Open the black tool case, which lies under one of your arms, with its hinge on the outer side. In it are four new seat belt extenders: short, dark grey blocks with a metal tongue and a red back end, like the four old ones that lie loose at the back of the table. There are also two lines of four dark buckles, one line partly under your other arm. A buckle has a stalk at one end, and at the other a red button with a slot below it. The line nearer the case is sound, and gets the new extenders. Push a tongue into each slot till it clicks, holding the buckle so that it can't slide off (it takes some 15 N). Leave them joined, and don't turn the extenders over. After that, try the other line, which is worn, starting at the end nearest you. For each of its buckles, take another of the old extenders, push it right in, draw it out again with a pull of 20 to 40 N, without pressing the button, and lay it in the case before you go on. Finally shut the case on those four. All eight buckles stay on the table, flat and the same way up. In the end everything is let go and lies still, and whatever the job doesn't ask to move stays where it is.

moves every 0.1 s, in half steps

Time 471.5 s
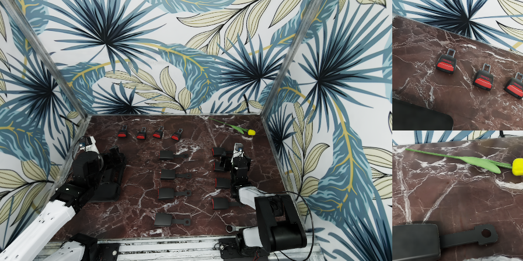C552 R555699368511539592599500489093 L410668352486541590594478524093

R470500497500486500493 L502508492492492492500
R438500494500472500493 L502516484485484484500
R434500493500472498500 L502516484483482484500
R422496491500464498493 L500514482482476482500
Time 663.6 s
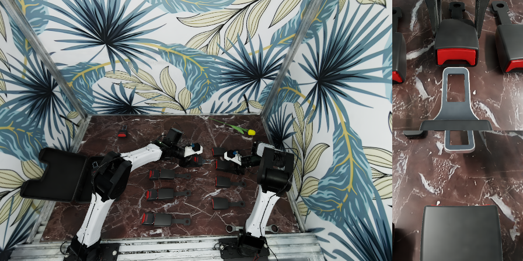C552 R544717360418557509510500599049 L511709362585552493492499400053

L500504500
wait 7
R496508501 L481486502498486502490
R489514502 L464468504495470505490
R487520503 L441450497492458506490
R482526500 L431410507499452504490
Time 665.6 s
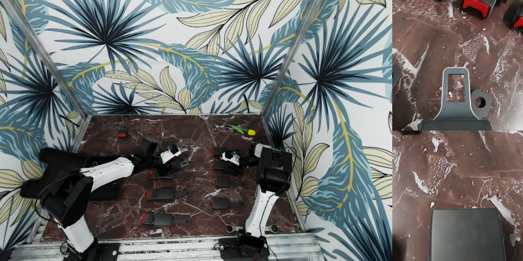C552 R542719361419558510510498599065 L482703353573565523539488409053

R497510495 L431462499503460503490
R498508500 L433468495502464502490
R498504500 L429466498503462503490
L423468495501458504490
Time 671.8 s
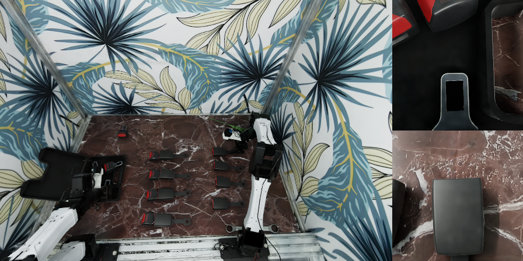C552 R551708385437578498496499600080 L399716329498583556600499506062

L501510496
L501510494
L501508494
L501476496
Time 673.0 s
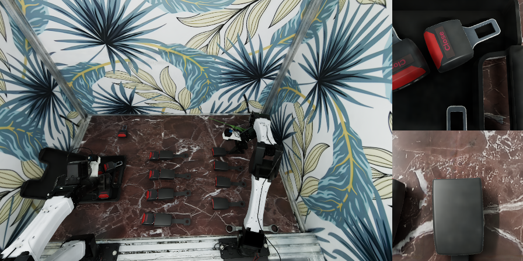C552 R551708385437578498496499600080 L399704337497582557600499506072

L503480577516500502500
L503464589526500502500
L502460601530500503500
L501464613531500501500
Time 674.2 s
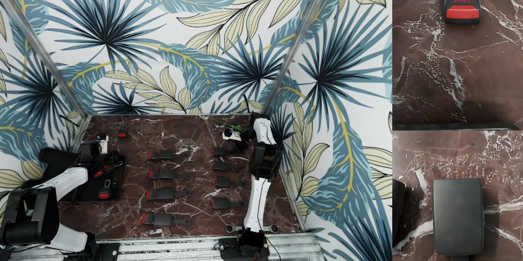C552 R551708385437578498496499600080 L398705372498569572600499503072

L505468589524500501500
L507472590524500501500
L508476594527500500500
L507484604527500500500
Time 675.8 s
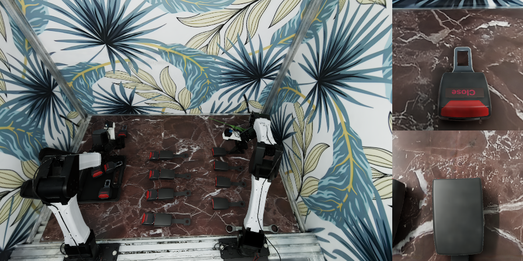C552 R551708385437578498496499600080 L397711400498554584600500503072

L511486525510500500500
L510484521508500500500
L510484519508500500500
L510486519506500499500
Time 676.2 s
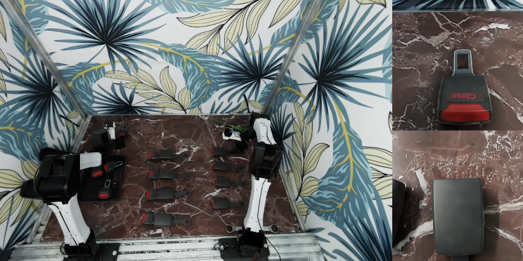C552 R551708385437578498496499600080 L397711401498553585600500502072

L510486519506500499500
L509488514
L504492509
L499498504
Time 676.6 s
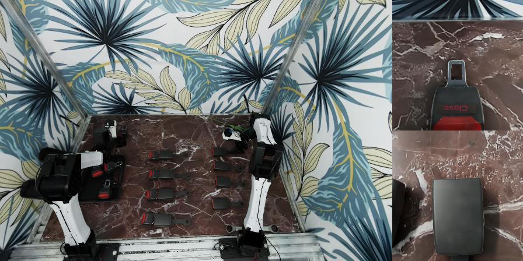C552 R551708385437578498496499600080 L399709403499550586600500502072

hold
hold
hold
hold
R488516508499502512500 L500510508
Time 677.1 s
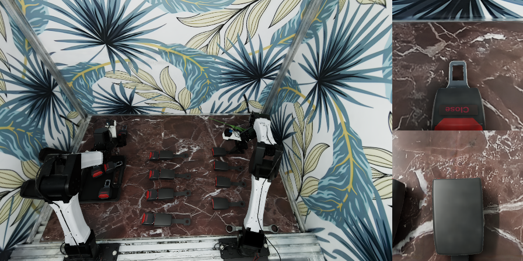C552 R550708385437577498496499600080 L399709404498550586600500502072

R478530516499504522500 L500520518500498500500
R471542512500504529500 L499536533
R468554505498502528500 L499542539
R475546501497500522500 L501532531
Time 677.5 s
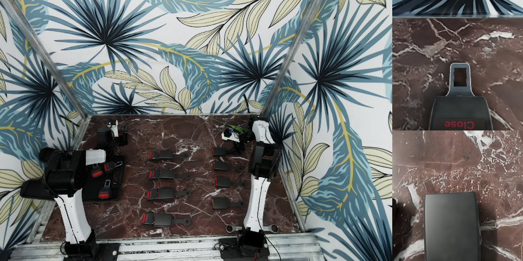C552 R547712386428570499498499600080 L398715409497551586600500503072

R479536501498498518500 L502522527
R482530500500498516500 L503514525
R482530496499500514500 L504514528
R483532494497500514500 L503518521
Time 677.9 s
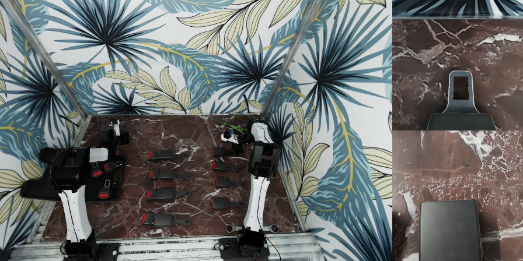C552 R545714386424565499498498600080 L398718413497550586600500504072

R488528497498500510500 L503516513
R488526497498500510500 L503510505
R489530495496500509500 L503502503
R486534491495498511500
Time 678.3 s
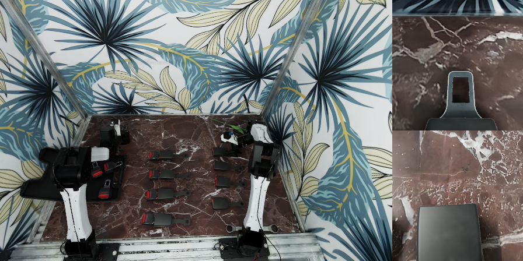C552 R544715386421562500498497600080 L398720414497550586600500504072

R486536491495498511500
R484536490495498511500
R486532491494498509500 L502502498
R489526493494498507500 L502502498
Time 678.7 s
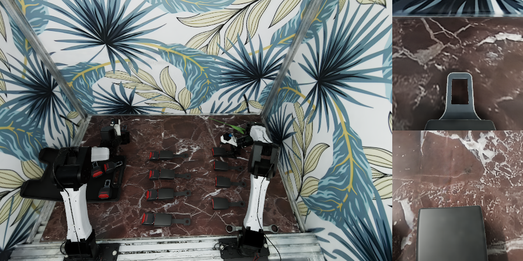C552 R542717385419559500498498600080 L398719414497550586600500503072

R491522494495498505500
R493520494
R493518494
R493518494
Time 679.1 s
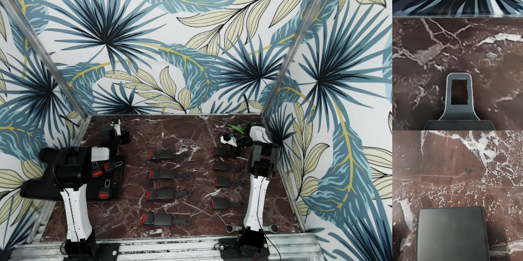C552 R542718385418558499498498600080 L398719414497550586600500503072

R495516495
R497510497
hold
hold
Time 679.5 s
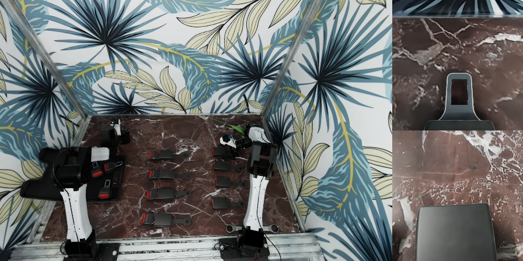C552 R541720384418557498497500600080 L398719414497550586600500503072

hold
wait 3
R500498500500500500460 L500502498500500500460
R500498500500500500460 L500502498500500500460
R500498500500500500460 L500502498500500500460
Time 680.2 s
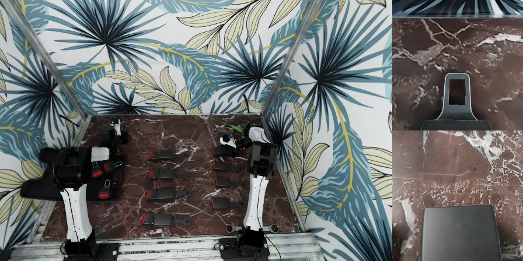C552 R541720384418557498497500600049 L398719414497550587600500504053

R500498502502500500460 L500502498500500500460
R500498502502500500460 L500502498498500500460
R500498500502500500460 L500504498498500500460
L500478498
L500456498
L507426497498508500490
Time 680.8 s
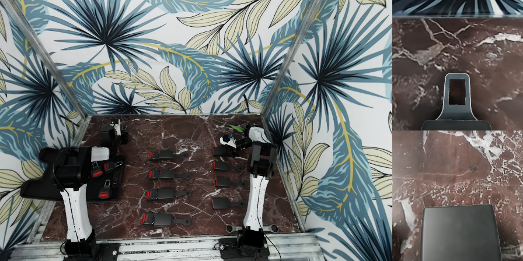C552 R541720384418557498497500600049 L398719414497551586600500504053

L513398495500516500490
L517380498502520500490
L542382497508528502490
L567398495510534500490
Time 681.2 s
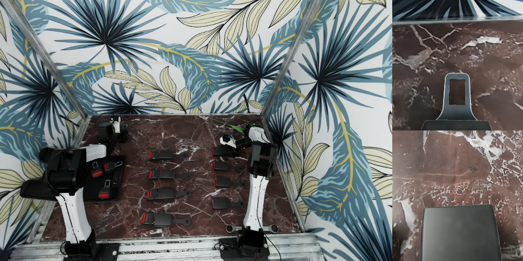C552 R541720384418557498497500600049 L402712412504554584600499496053

L578420489510538500490
L594438482508540500490
L598450475508540500490
L597450471508540500490
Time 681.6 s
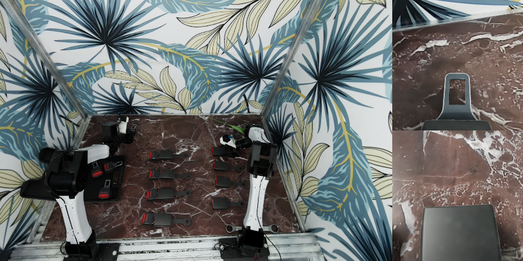C552 R541720384417556498498500600049 L415710409519555582598499478053

L572446479510532500490
L572440481510530500490
L576436482513532499490
L589440477511536498490
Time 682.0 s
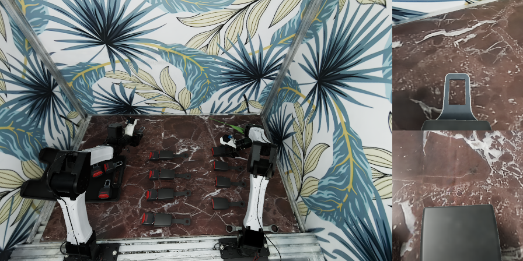C552 R541720384417556498498500600049 L426710406530555578594499465053

L574442480511530498490
L575446478511530498490
L575446476511532498490
L586444474511536498490
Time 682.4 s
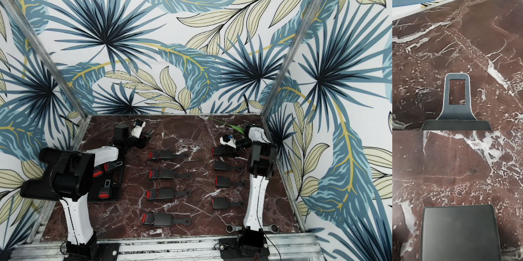C552 R541720384417556498498500600049 L438710402541555573588499452053

L573442477511530498490
L575442478511532498490
L579440479511532498490
L587438479511536496490
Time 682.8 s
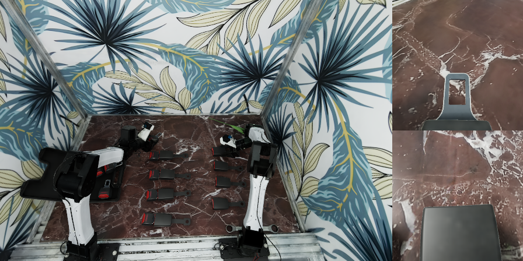C552 R541720384418557498498500600049 L449711397550556566580498440053

L575436486511530496490
L577436487512532494490
L577442485512532494490
L588448481509536496490
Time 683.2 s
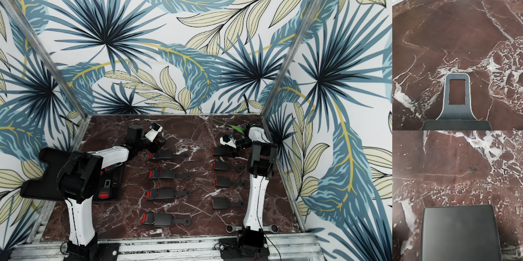C552 R541720384418557498497500600049 L461708394560554559571499429053

L575454484509532496490
L578462483507532497490
L577476478503534497490
L588484475500536498490
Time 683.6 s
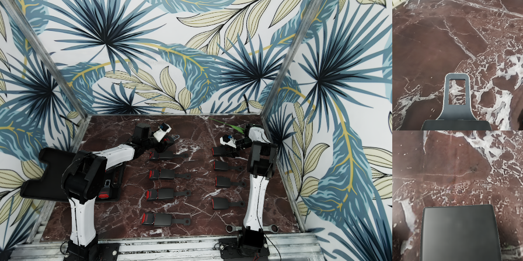C552 R541720384418557498497500600049 L473705391568553551560500420053

L573484477500530498490
L576480474502532498490
L576478474503534497490
L586476474503536497490
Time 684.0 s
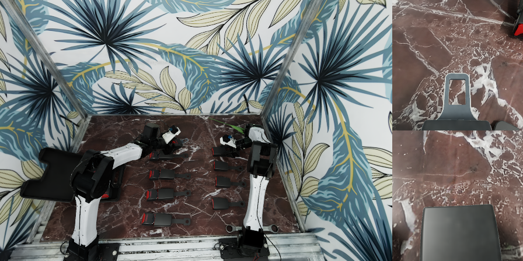C552 R541720384418557498497500600049 L485705388574553541548500412053

L571476477501532496490
L574480472501534496490
L574484472500536498490
L580488471500538498490
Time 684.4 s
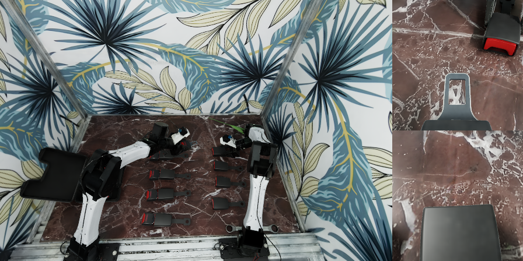C552 R541720384418557498497500600049 L496705385579553530535501406053

L576512470498542498490
L562532471498544498490
L544542477497540497490
L531540482497532497490
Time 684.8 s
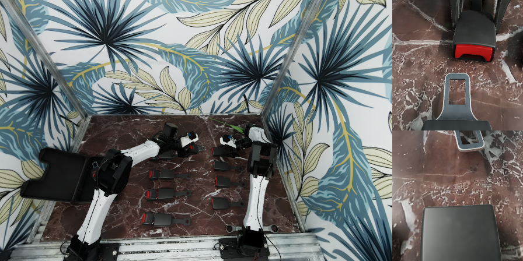C552 R541720384418557498497500600049 L506714383583554516519500402053

L528524484499524496490
L527506488501518494490
L525490489502514492490
L526484494502512492490
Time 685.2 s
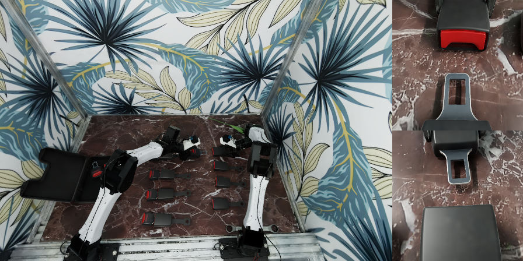C552 R541720384418557498497500600049 L509719382583555511513499401053

L524486495502510492490
L523490497501508494490
L522494495499508494490
L518496494499508496490
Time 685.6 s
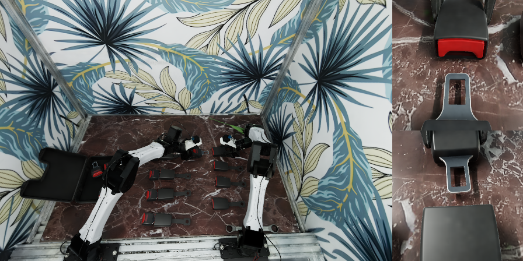C552 R541720384418557498497500600049 L511719382584553510512500401053

L517498496499506496490
L518502494498506498490
L518502494
L513502495
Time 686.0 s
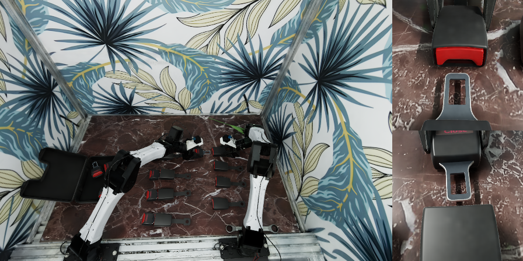C552 R541720384418557498497500600049 L513719382585552509510501401053

L508502494
L503502495
L503504495
L503504495
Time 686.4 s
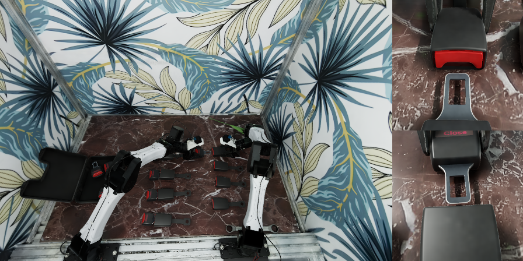C552 R541720384418557498497500600049 L514719382585552509510502400053

L501504494
L499504494
L499502494
L499502494
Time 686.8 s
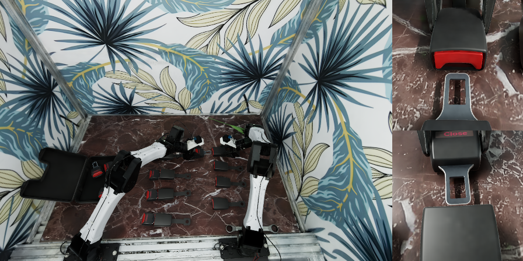C552 R541720384418557498497500600049 L514719382585552508509501400053

L499502494
L499502496
hold
hold
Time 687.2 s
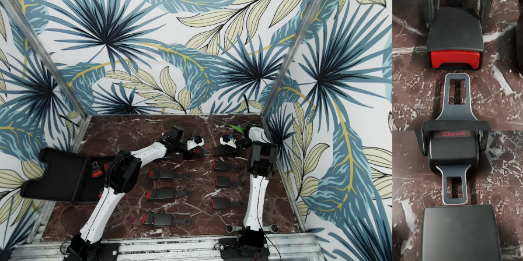C552 R541720384418557498497500600049 L514719381585552507509500400053

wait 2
L504504499500498502490
L508506500499496504490
L516506500
L522506501
L526504504500496502490
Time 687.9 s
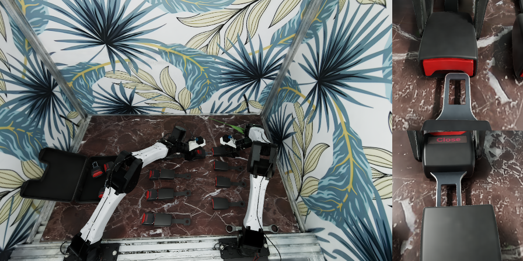C552 R541720384418557498497500600049 L516719381585552506508500400053

L523502507500496500490
L524500510
L527496508501496496490
R490498500498500502490 L529490500501500494490
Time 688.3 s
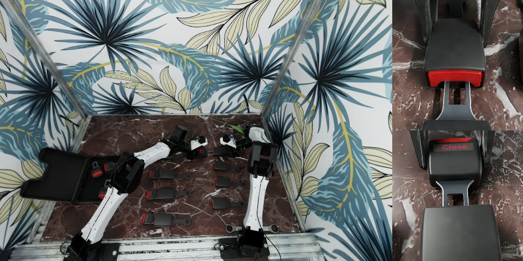C552 R541720384418557498497500600049 L519719382585552507508500400053

R482496496497500505490 L530486496504502493490
R467494493494498509490 L540476486507506489490
R456492488491496512490 L552468477509510488490
R441492487490496516490 L567456468514514483490
